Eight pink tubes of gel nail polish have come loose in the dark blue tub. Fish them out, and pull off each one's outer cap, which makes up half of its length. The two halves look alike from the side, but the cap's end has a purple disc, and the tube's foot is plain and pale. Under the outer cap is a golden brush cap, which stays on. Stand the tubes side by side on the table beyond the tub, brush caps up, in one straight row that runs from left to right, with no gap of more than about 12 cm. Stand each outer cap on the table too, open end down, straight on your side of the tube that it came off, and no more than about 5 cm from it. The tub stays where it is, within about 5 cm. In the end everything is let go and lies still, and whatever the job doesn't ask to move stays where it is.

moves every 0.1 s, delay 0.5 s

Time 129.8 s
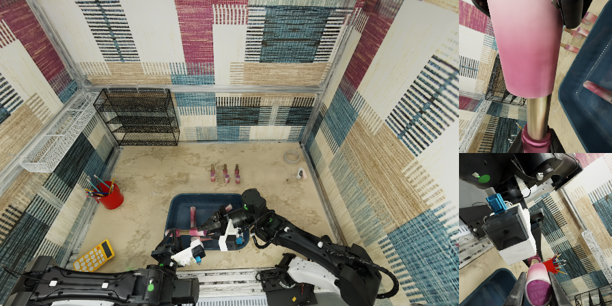C548 R476661308406508468475421555024 L452672313501518598534592483024

R508496500 L494504502
R506496498 L497503502
R504495497502498502490 L499503502
R503494497502498502490 L500503502
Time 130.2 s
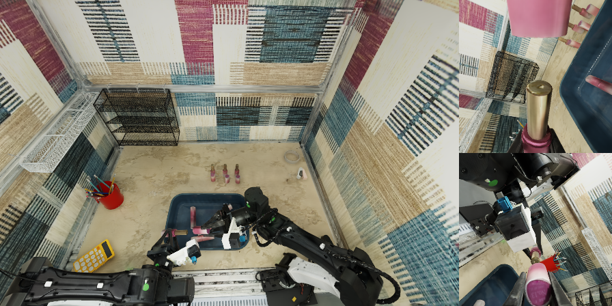C548 R479661310405509469474421556024 L449673314500518598534593483024

R503494498502499502490 L499503502
R502495499 L499503502
R502496499 L500502501
R501497499
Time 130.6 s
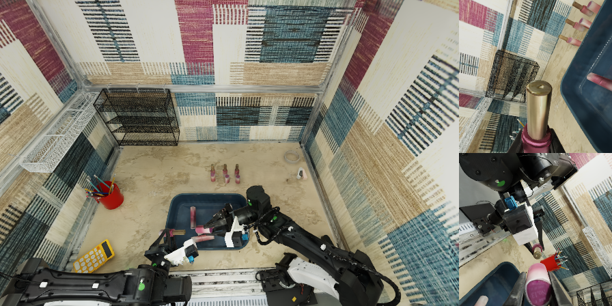C548 R480662310406509468473422557024 L447673314500518598534593483024

R500498500
hold
hold
hold
